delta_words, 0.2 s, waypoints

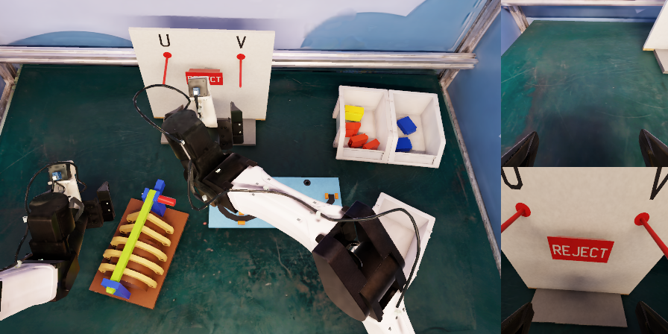R -64 676 498, -1 34 94, 100 -6 3, 96. L -329 794 372, -12 47 88, 99 2 13, 97. Camera 859, 3 88 48, 100 -3 0

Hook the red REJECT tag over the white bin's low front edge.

R left 6 up 23 away 17 tipaway 6 cw 2 tipleft 3 open 1 L right 0
